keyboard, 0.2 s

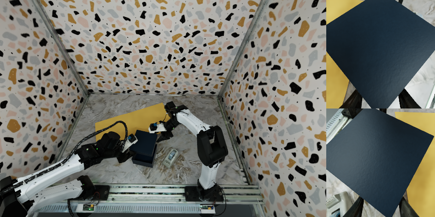R -23 742 393, -65 71 -25, -37 -1 93, 50. L -159 748 314, 56 73 38, 56 0 -83, 50. Camera 879, 2 77 63, 100 -2 0

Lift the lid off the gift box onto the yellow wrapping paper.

R> f3 w40 e3 L> f2 w49 k1 e3 j1 x1
